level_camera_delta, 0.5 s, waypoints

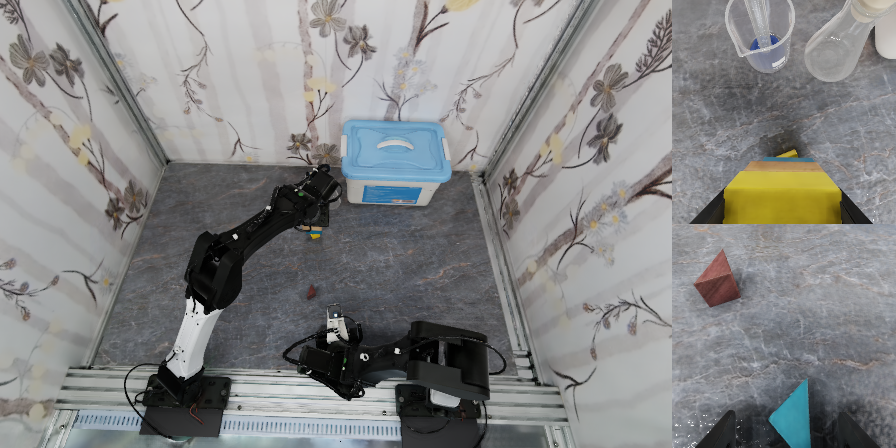R 18 955 278, -9 65 75, 99 -1 13, 61. L -53 866 585, 2 88 48, 100 0 -4, 59. Camera 974, 2 84 54, 100 -2 0

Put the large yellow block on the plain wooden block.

R500500500500500500448 L500500500500500500534
